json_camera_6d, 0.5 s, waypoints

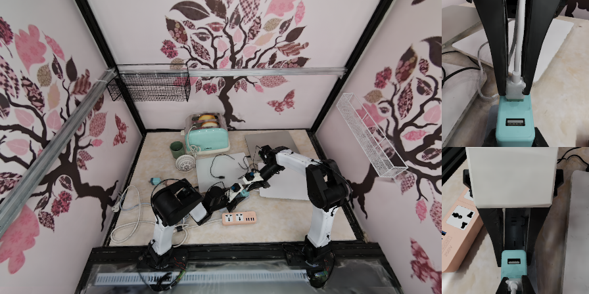R 132 200 856, -66 69 30, -45 -68 58, 13. L 101 240 878, 84 -12 52, 45 68 -57, 26. Camera 877, -1 -64 -77
{"right": {"position": [0.132, 0.200, 0.856], "rotation": [-0.604, -0.243, -0.759, -0.449, -0.683, 0.576], "gripper": 0.013}, "left": {"position": [0.101, 0.240, 0.878], "rotation": [0.288, -0.723, -0.628, 0.454, 0.681, -0.575], "gripper": 0.026}}

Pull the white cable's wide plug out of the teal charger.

{"right": {"position": [0.160, 0.160, 0.831], "rotation": [-0.599, -0.240, -0.764, -0.457, -0.681, 0.572], "gripper": 0.007}, "left": {"position": [0.101, 0.241, 0.877], "rotation": [0.288, -0.723, -0.628, 0.448, 0.681, -0.579], "gripper": 0.021}}
